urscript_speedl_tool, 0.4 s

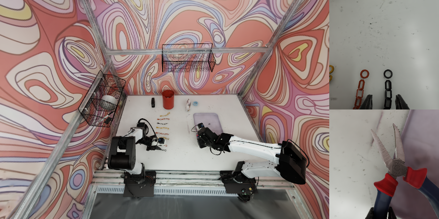R 216 802 373, -18 83 52, 95 0 32, 16. L -64 840 339, 69 72 -7, -16 6 -99, 27. Camera 880, -3 78 63, 100 4 0

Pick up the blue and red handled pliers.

speedl(in_tool([0.024, 0.106, 0.024, -0.26, -0.04, 0.35]), a=5) # right
rq_move(251) # right
speedl(in_tool([0.003, 0.002, -0.002, 0.00, 0.00, 0.00]), a=5) # left
rq_move(180) # left
